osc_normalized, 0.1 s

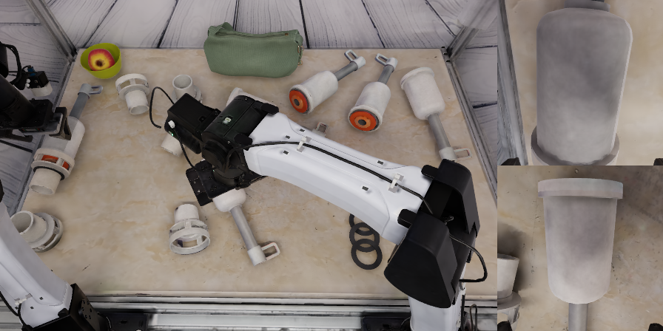R 266 52 133, 19 10 -98, 46 -89 0, 85. L 388 464 104, 5 0 -100, 6 -100 1, 79. Camera 5 1 695, 47 2 -88, 1 -100 -1

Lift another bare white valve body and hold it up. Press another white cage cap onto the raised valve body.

[0.000, 0.000, 0.000, 0.000, 0.000, 0.000, -1.00, 0.109, -0.132, 0.003, 0.015, -0.110, 0.062, -0.84]
